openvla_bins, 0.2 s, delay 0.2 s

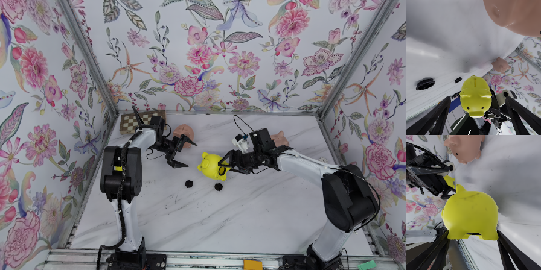R 95 125 887, -78 29 56, 63 35 70, 76. L -56 85 943, 81 35 46, 40 -92 0, 94. Camera 884, -1 -64 -77

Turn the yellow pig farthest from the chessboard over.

128 128 128 128 128 128 189 128 128 128 128 127 128 255
